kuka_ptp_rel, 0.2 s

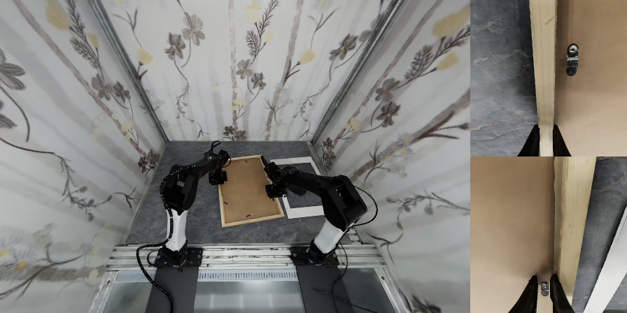R joints 26 105 64 -48 1 18, 285 -166 23, 1 -1 -100, 14 -99 1, 14. L joints -23 121 88 -58 2 -33, 361 148 27, -1 0 -100, 15 -99 0, 14. Camera -55 61 802, 63 -1 -77, -1 -100 1

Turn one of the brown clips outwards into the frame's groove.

R: PTP_REL {A1 0.08, A2 -0.42, A3 -0.38, A4 -0.02, A5 0.00, A6 0.08}
R: GRIP(14.0)
L: GRIP(0.0)
